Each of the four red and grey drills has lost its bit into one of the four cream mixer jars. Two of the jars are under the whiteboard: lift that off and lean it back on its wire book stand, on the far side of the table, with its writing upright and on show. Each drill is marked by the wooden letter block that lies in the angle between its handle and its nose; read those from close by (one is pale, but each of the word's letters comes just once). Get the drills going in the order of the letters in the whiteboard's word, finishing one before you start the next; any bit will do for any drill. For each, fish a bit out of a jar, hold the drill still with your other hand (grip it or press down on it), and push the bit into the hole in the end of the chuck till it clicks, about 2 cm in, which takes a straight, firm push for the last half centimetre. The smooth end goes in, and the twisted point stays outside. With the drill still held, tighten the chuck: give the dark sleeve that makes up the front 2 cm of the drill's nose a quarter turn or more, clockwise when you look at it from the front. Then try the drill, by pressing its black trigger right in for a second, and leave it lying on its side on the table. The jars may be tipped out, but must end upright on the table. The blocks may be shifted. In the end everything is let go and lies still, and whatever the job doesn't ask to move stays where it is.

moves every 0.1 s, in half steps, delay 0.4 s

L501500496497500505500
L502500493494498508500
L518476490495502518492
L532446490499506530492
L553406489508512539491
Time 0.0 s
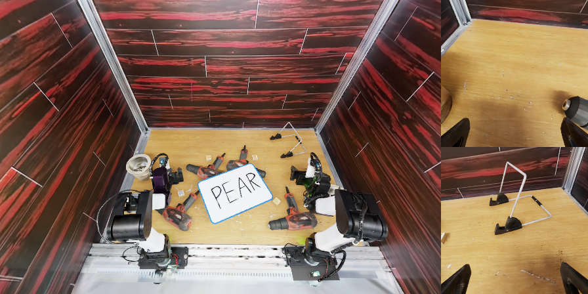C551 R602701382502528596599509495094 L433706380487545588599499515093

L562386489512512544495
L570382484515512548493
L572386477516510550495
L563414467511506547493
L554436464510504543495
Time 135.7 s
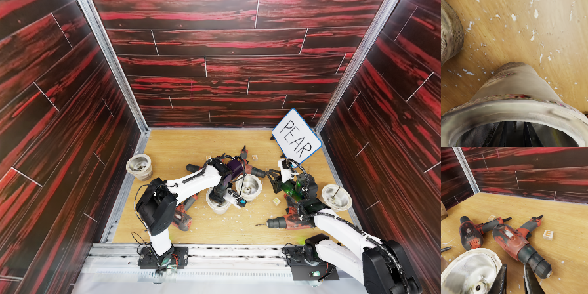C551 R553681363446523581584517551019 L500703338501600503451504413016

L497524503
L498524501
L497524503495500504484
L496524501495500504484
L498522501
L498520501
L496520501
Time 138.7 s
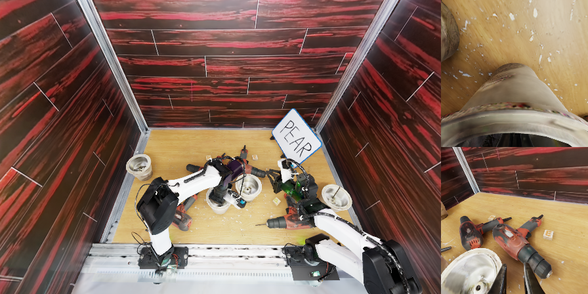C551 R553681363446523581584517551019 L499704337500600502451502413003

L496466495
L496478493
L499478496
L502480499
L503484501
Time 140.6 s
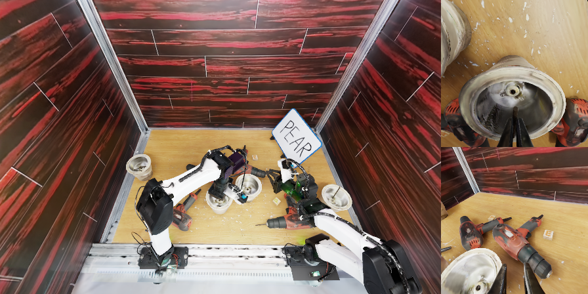C551 R553681363446523581584517551019 L499692337500600500451500413003

R499500503503498503500 L552464532497456463498
R499502503 L556464537495456459498
R499504503 L559462540495456459498
R499502503 L562466543495454458498
R499502503501500504500 L563468547494454456498
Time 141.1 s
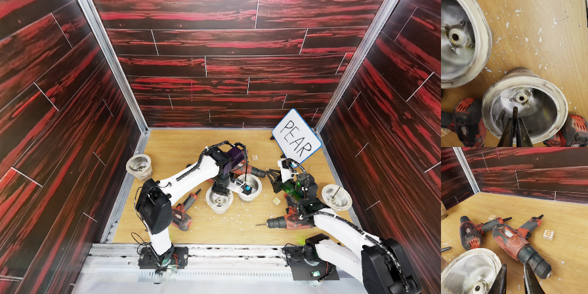C551 R553682364446523581584517552019 L505687339514599500466504406003

R499506503 L564474551492454456498
R499506504 L564474557492456454498
R499504504 L565478559492456454498
R499502504 L564482562490456455500
R499504504501500504500 L562490562488458456500
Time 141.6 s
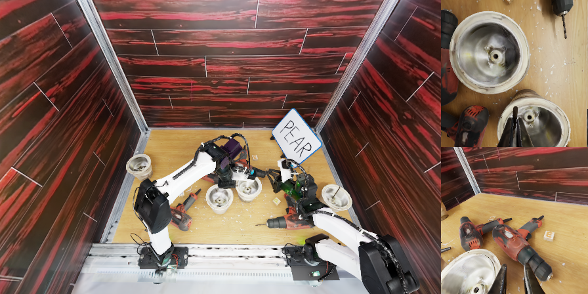C551 R553682364445522581584517552019 L514681345535594502493505400002

R500500500500500500500 L500500500500500500500
R500500500 L500500500500500500500
L496502495
L503496510
L505496509
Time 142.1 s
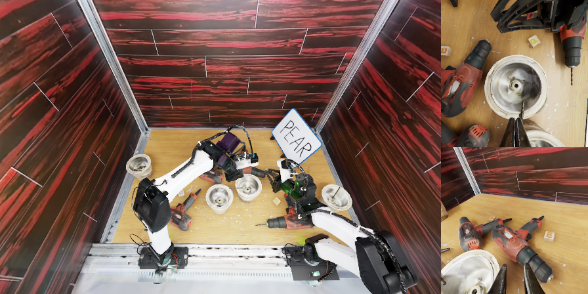C551 R552683365445521581583518552019 L523676353555583509518499402000

R500500500 L505496509
L505496509
L505496509
L505496509
L505496509
L505496509
L502496508
L502498506
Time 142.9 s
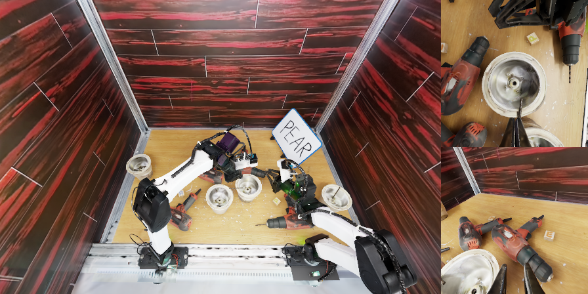C551 R552684365445522581583518552019 L522677352554584508517498402000

hold
hold
hold
hold
hold
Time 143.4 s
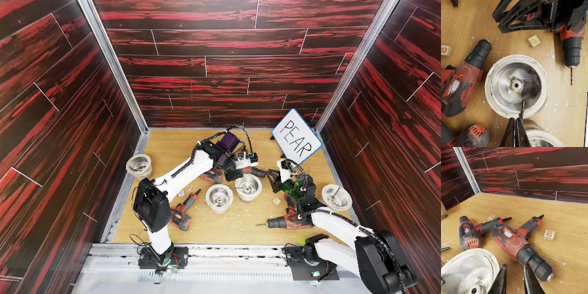C551 R552684365445522581583518552019 L523676353555583509517499402000

L500500500
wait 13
L494508494497500505514
L489514491495502510507
L485528486491504524506
L482540483486508536500
L485554480484512547506
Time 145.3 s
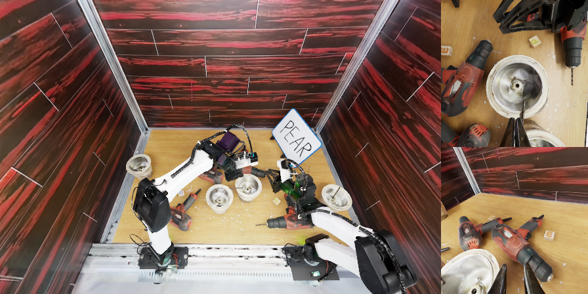C551 R552684365445522581583518552019 L523676353555583509517500402001

L481562474480516555506
L478550478484512543500
L476544478486512540500
L476538478486510536500
L485534486488510533500
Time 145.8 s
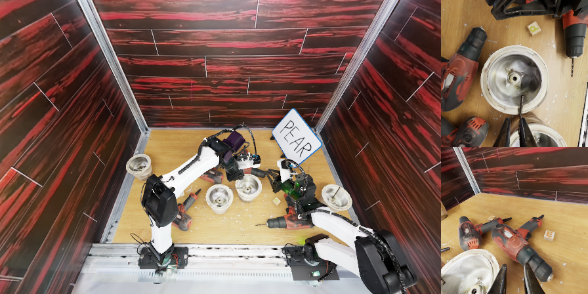C551 R552684365445522581583518552019 L523679352542591504515497401010

L487534485488508527500
L487530485490508522500
L490526488492506519500
L498522492495506516500
L503524495494506514500
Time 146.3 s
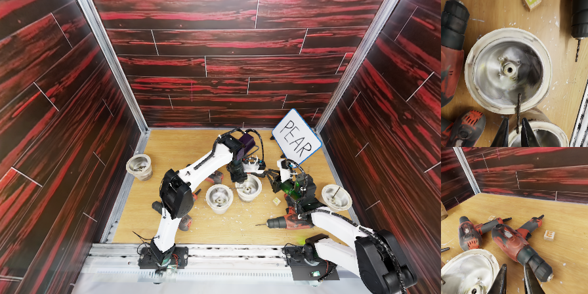C551 R552684365445522581583518552019 L523685351524597496510493401012

L498524492494506513500
L493520492493504511500
L489516493495504510500
L491514492496504508500
L491514492496504508500
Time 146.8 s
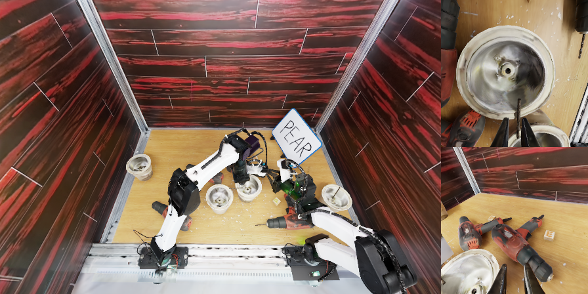C551 R552684365445522581583518552019 L524687351517598494508492401012

L491516492496504508500
L493516492495502506500
L494514494495502506500
L494510495
L495508497
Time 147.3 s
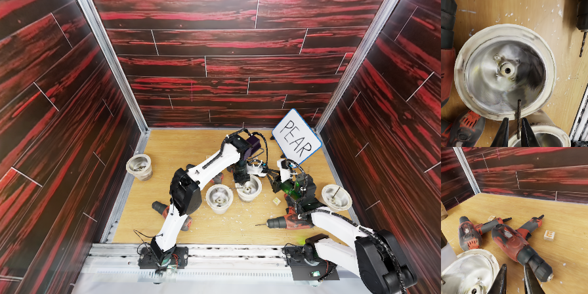C551 R552684365445522581583518552019 L524688351515599493507492401012

L497504499
hold
hold
hold
hold
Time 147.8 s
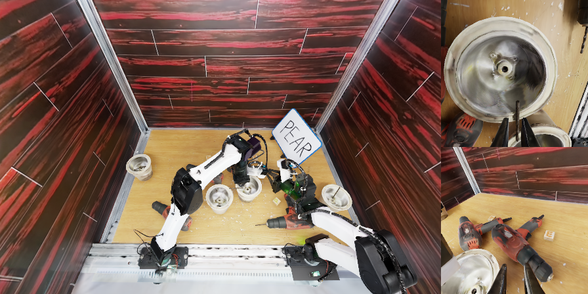C551 R552684365445522581583518552019 L523690350512599491506490401012

R499500498500498500500 L503500501
R506500498 L503504501
R510502497 L504508499501500497500
R518500496 L504512499
R520502496 L506514498
R520506496 L511504501505500494500
R515512495 L513500502506500494500
R508516491495496497500 L511498503506500494500
R501514491 L511500503505498494500
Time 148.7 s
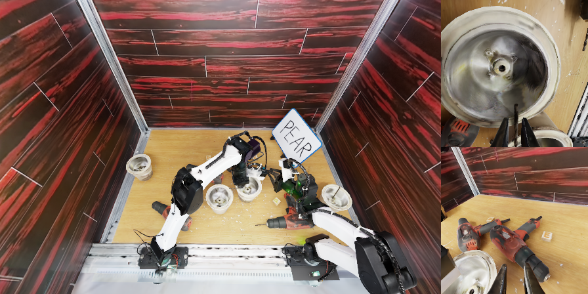C551 R555683366446520581584518552019 L522693349510599489506488401012

R499514490 L508504499505498494500
R499516492 L508508499503498495500
R500516494 L508510498
R500516494 L508512498
R500516494 L508512498
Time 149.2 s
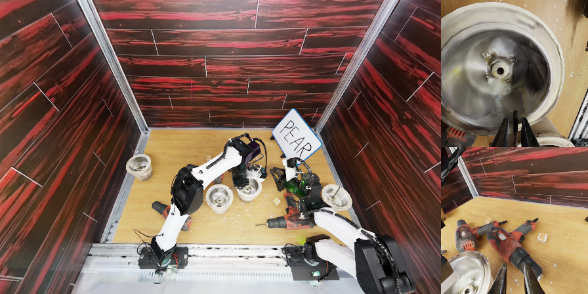C551 R557682366446519582584518552019 L522695349510599489506488401012

R500512494 L508512498
R501510496 L508512498
R501508497 L508512498
R501508497 L508512498500500500488
R501506497 L508512498500500500488
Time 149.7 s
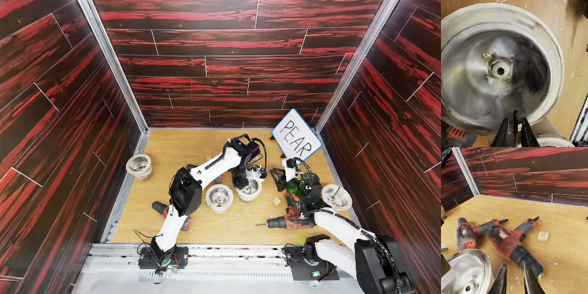C551 R557682366445521581583518552019 L522695349511599490506490401012

L509510495
L508510493
L506510494
L506510494
L506510494
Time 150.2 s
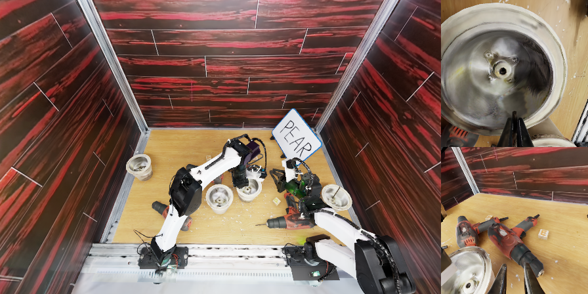C551 R557684365445522580583518552019 L522695349511599491506491401003

L506510494
L506510494
L506510494
L506510494
L506510494
L506510494
L506510494
L506510494
L506510494
L506510494
L506510494
L506508492
L503506491496500501497
L503498489
L500490487494500502497
L503478491
L506466492
L507462496497498499497
L506458500501498496497
L500466500
L500474500
L501478502
L503480501
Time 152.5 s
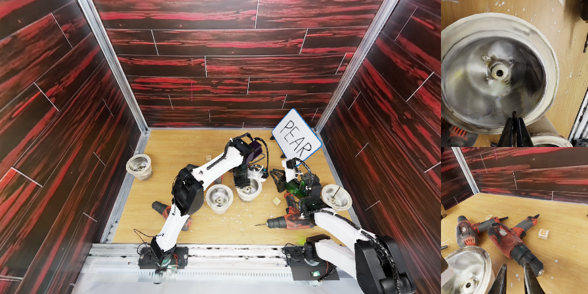C551 R557684365445522580583518552019 L524693349510599490505490401004

L503480503
L503484501
L501488502
L500494500
L500496500
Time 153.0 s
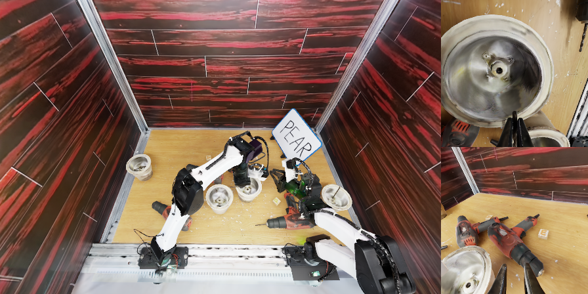C551 R557684365445522580583518552019 L524691349510599490505490401004

hold
hold
R498502501499500503500 L503498503501496496497
R498504501 L506494505500492494497
R498504501493500504500 L512486513500482487497
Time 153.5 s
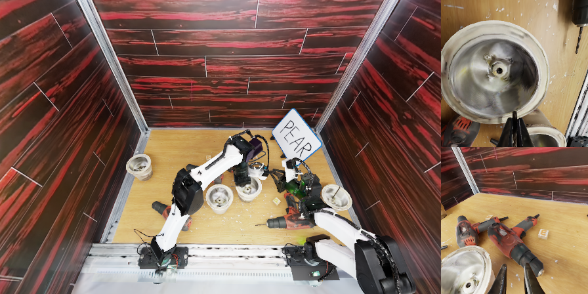C551 R557684365445522580583518552019 L524689348511599490505489401004

R498504501488500508500 L516478522500472481497
R496504501485500511500 L519470534502462474497
R495502504481500512500 L520464544503456470497
R493496504481500512500 L523460545504454467497
R492492507481500514500 L527456546506454465497
R490492507481502514500 L529458545505454463497
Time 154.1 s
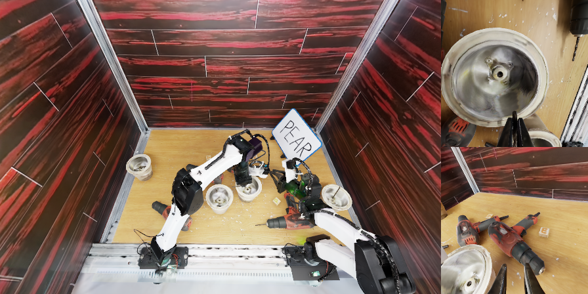C551 R558685365445523580583521552019 L526689349516598489513487402004

R489492506481502514500 L532462547505454463497
R489492506479500513500 L533462550505452463497
R490492507479500513500 L534462554504452461497
R487492506479500513500 L535460556504452461497
R485496505479500513500 L533458559506452460497
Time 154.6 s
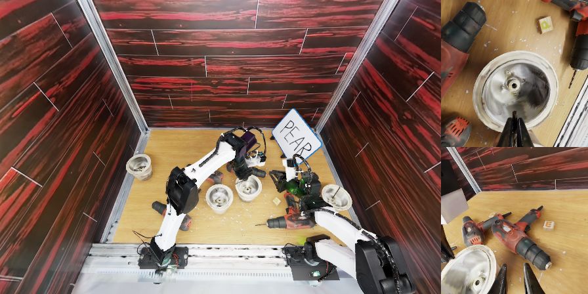C551 R557685364444527578582530549019 L528686355531595494535483408004

R486498502479500513500 L533454559506452460497
R484496503479500513500 L531452559508452460497
R482494504479498513500 L532450561508452460497
R480492504479498513500 L531448564508452460497
R480492504479498513500 L531446564508452458497
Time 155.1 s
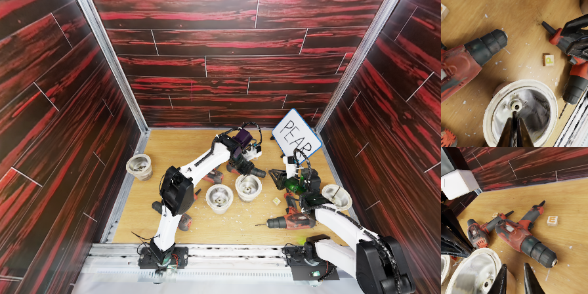C551 R556684365443531576580542543019 L533686363547588503559472424004

R480494502479498513500 L531446564508452458497
R478494505479498513500 L528446562509450457497
R479494507479498513500 L528444562510454459497
R481492506484498509500 L521444554512462467497
R482492508486498509500 L520444550514466470497
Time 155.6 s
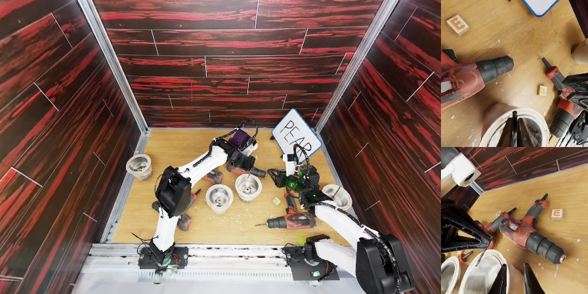C551 R555684366441536573577552537019 L537685371558580516572458444004

R480492509488498508500 L518450543514470472497
R478492511488498508500 L518456536513472475497
R480492510490498507500 L514458531514478477497
R482490510493498504500 L515458527515482481497
R483492512493498504500 L515462520514486483497
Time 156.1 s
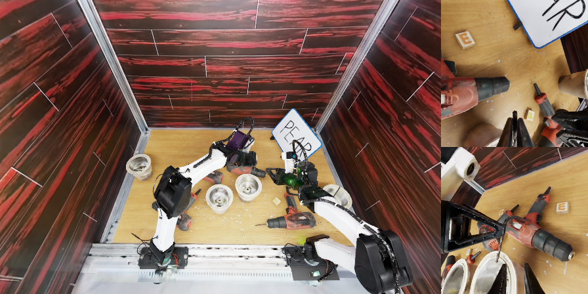C551 R553683366440539570574559531019 L541684377565571528575446463004

R481492512495496504500 L516468516512488486497
R485492511495496504500 L511468513513490488497
R485492507 L507470515514492491497
R489490504 L502470514515494493497
R489490504 L502468514515496493497
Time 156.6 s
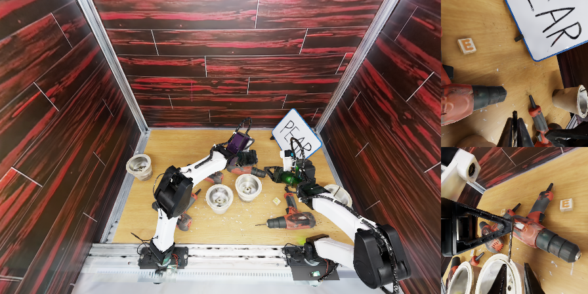C551 R551683368439541568573563528019 L543684380566567534575440473004

R489490504 L502470514515496493497
R489490504 L502470514515496493497
R490492503 L501470510513496494497
R494498502 L502470508511498494497
L501474504507500496497
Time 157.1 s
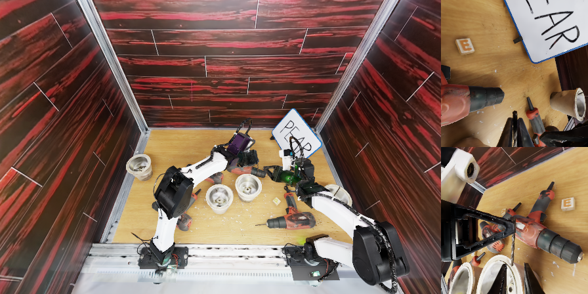C551 R550684369438541567572564528019 L544684380567566536575438474004

L501486502
hold
L500504500
L500506500
L500506500
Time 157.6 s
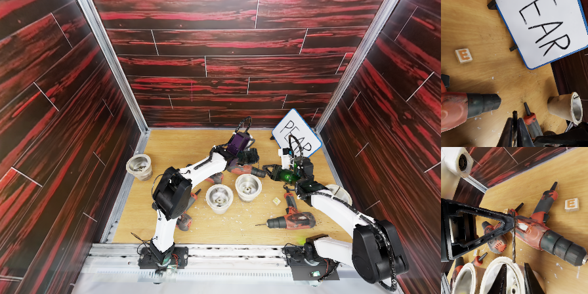C551 R549683369437541566571564528019 L544680382568561541573438472004

L500506500
L500506500
L500506500
L500506500
L500506500
L500504500
R499498503502502499500 L501504497
R497498505
R491498511
R489500518504502499500
R485502524
R487502525
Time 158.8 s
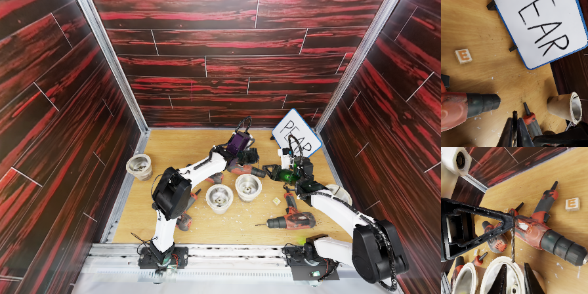C551 R549683369437541566571564528019 L544680382568561540573438472004

R490498522506502500500
R492494521506504500500
R494494521506504500500
R492496519506504500500
R495500516
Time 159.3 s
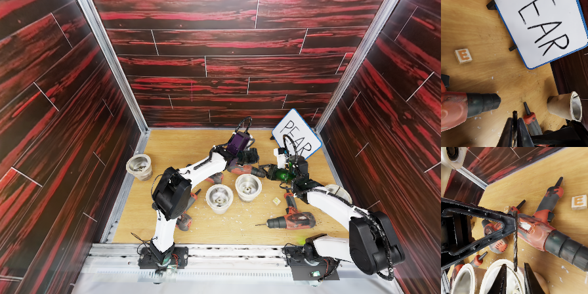C551 R545685370436542564571565529019 L544680382568562540573438472004

R495500516504504501500
R498496513
R502494512
R503492510504504501500
R505492509504504501500
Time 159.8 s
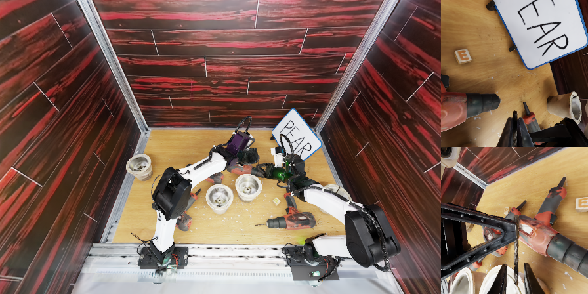C551 R543686372435543563571564529019 L544680382568561540573438472004

R505494509504504501482
R505494509504504501482
R504496507504502499494
R502494506
R502494506
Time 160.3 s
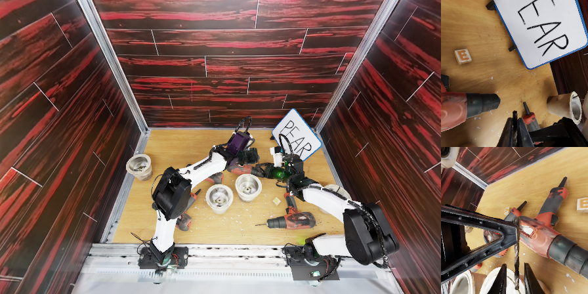C551 R542686373435542563570565529012 L544680382568561540573438472004

R504494505
R502494506
R501496504
R499496503
R501496502
R501496502
R501496502
R499496503
R498496501
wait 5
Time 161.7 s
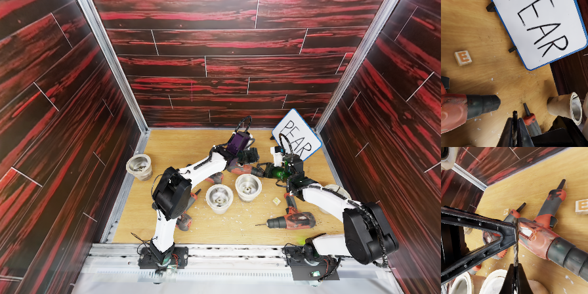C551 R542686374436542564571564529004 L544679382568561541573438471003

L500500500500500500515
L500498500500500500515
L500498500500500500512
R503510495494502502497 L499496504
R503518491490502501497 L497492503
R503518491490502501497 L494488500503500501500
R503526489492496494497 L478484490504508505507
R505532488492490488497 L463478482507516508507
R511540494497480476497 L454472487512530513510
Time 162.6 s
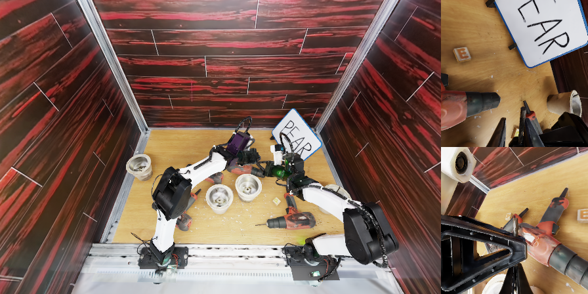C551 R542683375436539566571563533004 L544680381568562539573438472017

R515542501500472466497 L446464494519540515507
R520540510502464461497 L444462509526546517509
R523536507504460459497 L451462518530550516506
R528536502506456458497 L459478515533554517509
R530538495506452458497 L461504510529556520507
R534538489504450461497 L460532506524556524510
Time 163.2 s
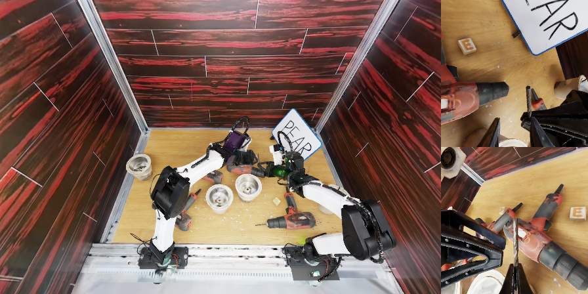C551 R544687376436546562575555537004 L539682379568567530573443462031

R535538485504450461497 L458540505524556524506
R536536482503448463497 L458534505526556521509
R536534480504448465497 L457528503528556521506
R539534479502446466497 L458526505529556518510
R541532477502446466497 L457528503529556518507
